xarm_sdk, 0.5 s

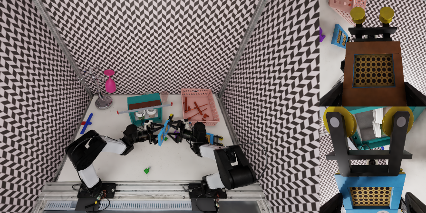R 297 -103 162, 40 91 -11, -21 -3 -98, 90. L 276 -61 167, 26 -97 -2, 21 3 98, 86. Camera -119 -55 878, 64 1 -77, 0 -100 -1
right.set_servo_cartesian([297.0, -102.9, 161.9, -96.6, 10.6, -25.2])
right.set_gripper_position(815)
left.set_servo_cartesian([275.7, -60.6, 167.3, 91.3, 12.0, 15.3])
left.set_gripper_position(779)

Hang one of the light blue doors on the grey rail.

right.set_servo_cartesian([299.9, -97.2, 163.2, -96.2, 10.6, -24.8])
right.set_gripper_position(822)
left.set_servo_cartesian([273.1, -62.2, 167.3, 91.2, 12.0, 14.1])
left.set_gripper_position(405)
